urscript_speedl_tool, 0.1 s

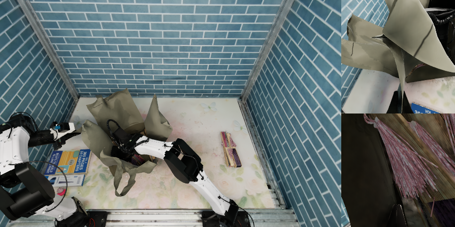R -277 852 395, -61 79 -4, 78 62 8, 0. L -391 639 422, 69 50 52, 33 41 -85, 5. Camera 880, 1 77 64, 100 -1 0

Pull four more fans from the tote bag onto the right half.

speedl(in_tool([0.000, -0.006, 0.004, 0.03, -0.02, -0.04]), a=5) # right
rq_move(255) # right
speedl(in_tool([0.000, 0.000, 0.000, 0.00, 0.00, 0.00]), a=5) # left
rq_move(246) # left
